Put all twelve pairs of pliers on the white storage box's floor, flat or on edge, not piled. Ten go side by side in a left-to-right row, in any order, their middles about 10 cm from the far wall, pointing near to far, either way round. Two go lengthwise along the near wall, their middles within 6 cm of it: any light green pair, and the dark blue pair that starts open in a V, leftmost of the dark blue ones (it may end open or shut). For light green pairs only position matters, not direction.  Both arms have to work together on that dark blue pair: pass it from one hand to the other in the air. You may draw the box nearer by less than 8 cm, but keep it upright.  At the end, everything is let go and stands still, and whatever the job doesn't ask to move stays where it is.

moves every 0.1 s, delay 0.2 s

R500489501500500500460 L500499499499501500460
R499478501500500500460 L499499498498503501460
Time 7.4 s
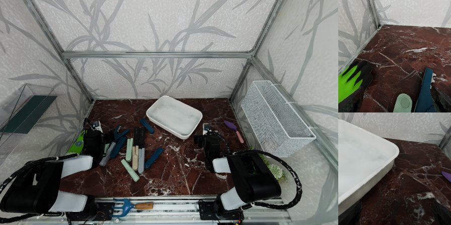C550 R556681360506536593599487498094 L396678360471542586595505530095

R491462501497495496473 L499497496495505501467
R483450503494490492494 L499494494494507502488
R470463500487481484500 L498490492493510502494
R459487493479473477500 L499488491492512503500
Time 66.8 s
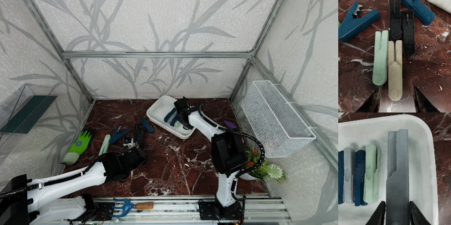C550 R530677375518586547580515442031 L449678322494577563599499510046

hold
hold
hold
hold
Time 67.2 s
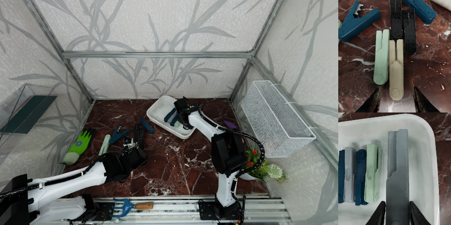C550 R530677375518586547580515442031 L449679322494578563600500510046

R497507503503501504504 L501514497
R494514507506501507500 L501529493
R493513508506501508490 L500532493
R488511513509501511490 L497531495
R485509519512502514504 L500522500
R486516518510502512500 L501515501502500497500
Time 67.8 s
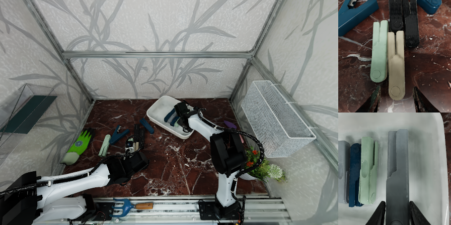C550 R529683374515586548580518443031 L449685320493578562600502509046

R488517517507502509490 L500511500
R491511516506502506490 L499507500
R495509512504502504504 L499509500
R497507507503502503500 L497514499
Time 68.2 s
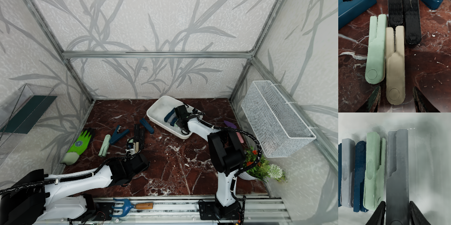C550 R526689378507584554578529445031 L450689320494578563600500509046

R498504506502502503490 L496518498
R499503504502502502490 L495518498
R497502505501502502504 L496513498
R496501505 L497508499
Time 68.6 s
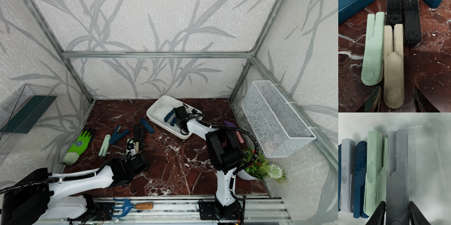C550 R525690379507583556578530445031 L450691320494578563600500509046

R494500507501502502490 L497506499
R492498509 L496506498
R490494512502502502490 L495506498
R491492512502502502504 L495507498
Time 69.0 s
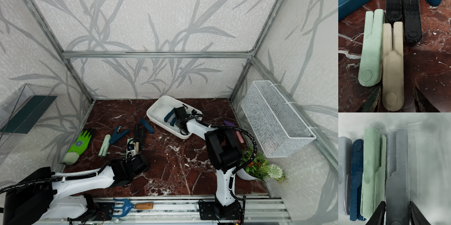C550 R525692379507583555578530445031 L450692320495577563600499509046

R493492508 L496505498
R495495504501501501490 L498503499
R497496503
R497496503
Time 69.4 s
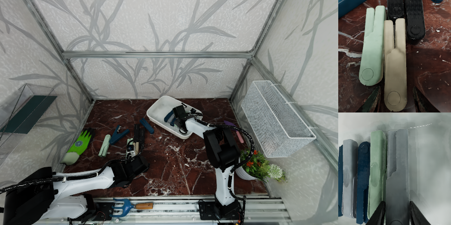C550 R523692381506583556577531445031 L449694320495578563600499509046

R497496503501501501504
R497496503
R498497503501501501490
R498498503
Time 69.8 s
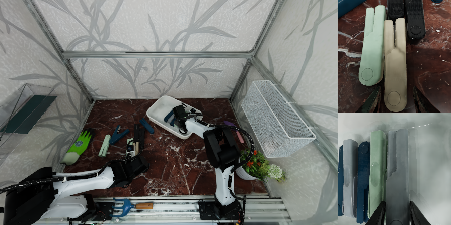C550 R523691381506583555577531444031 L449694320495578563600499509046

R499498502501501500504
hold
R500499501501500500490
hold
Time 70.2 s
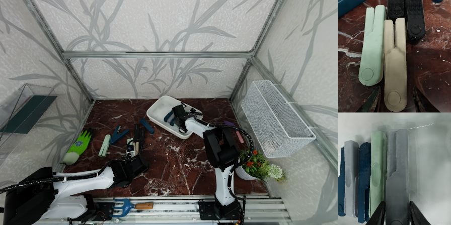C550 R523691382506583556576532444031 L449694320495578563600499509046

hold
R500499501501500500516 L499500500500500501478
R500499501500500500516 L499500500500500501478
R500499501500500500512 L499500500500500500488
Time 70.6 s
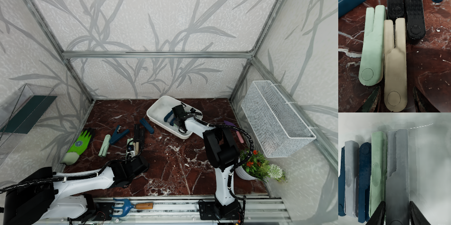C550 R522691382506583556576532444034 L449694320495578563600499509036

L500500500499500500493
L500500500499500500493
R501501499 L500500499499500500493
R501495498
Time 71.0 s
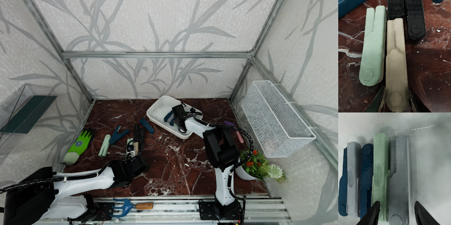C550 R522690382506582556576533444046 L449694320494577563600500509031

R501489497
R500477493 L501489500
R499466489 L502479500
R495456479499496498500 L504458504499501499490
R491448472500493497500 L508440508499502498490
R487453464499488494500 L517432524496507497490
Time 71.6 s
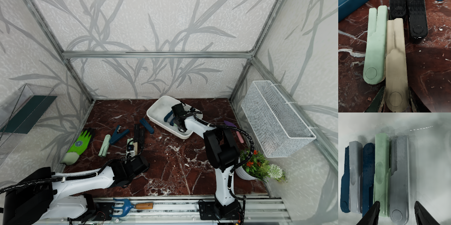C550 R522687381506583555577531444046 L448692319492578562600503509031

R485464459498484492500 L520435535492511499490
R485478456496481489500 L526451548489516500490
R488489453494479487500 L534467553487522501490
R490497452494478485500 L539482558489525500490
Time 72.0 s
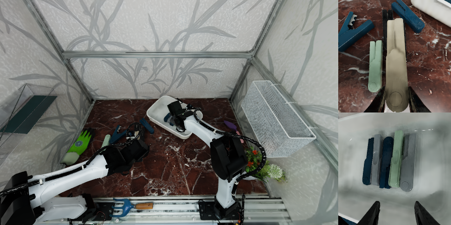C550 R515673373502582557583530454046 L454670330498579561600498505031

R492499452494478485500 L541486562491527498490
R492499452495477486500 L540489567495528496490
R492498453496477486500 L539489572498528494490
R492498452496478487500 L534495574501528493490
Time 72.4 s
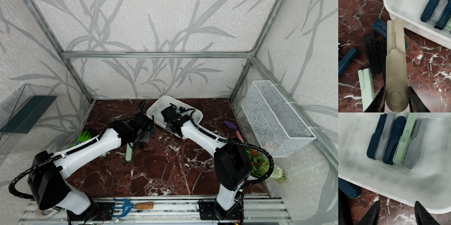C550 R508671360499584554594518472046 L464665351506586551599500487031

R492499451497479487500 L531499576503528492490
R495500454497482488500 L527507576505528492490
R499500458498485489500 L525511577507528491490
R503500467498489491500 L522514566509525492490
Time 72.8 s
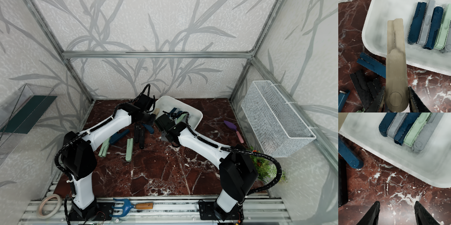C550 R502671347496586551600508494046 L472667376520586546594496466031

R505500474498492493500 L521514557510523492490
R508500483499495495500 L520509541510519492490
R510501488499497496500 L521502535510516492490
R511501491499499496500 L517493523509511492490
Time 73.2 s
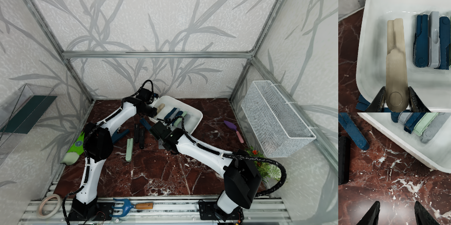C550 R499670339496587550600502506046 L474677396531585543585495448031

R510500493499499497500 L515485518508508492490
R509500493499499497500 L511483512507505493490
R508500493 L510483512507504493490
R507500494 L508485511506503493490
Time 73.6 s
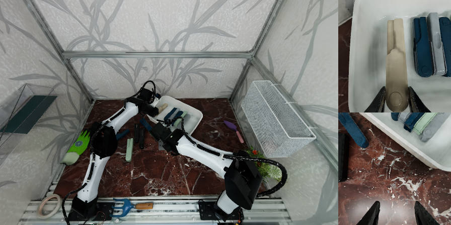C550 R500670338497587550600500507046 L477680400537583542580495440031

R505500496 L508485511506503493490
R503500497 L507487510505502494490
L505490507504501496490
L504492505503501498490
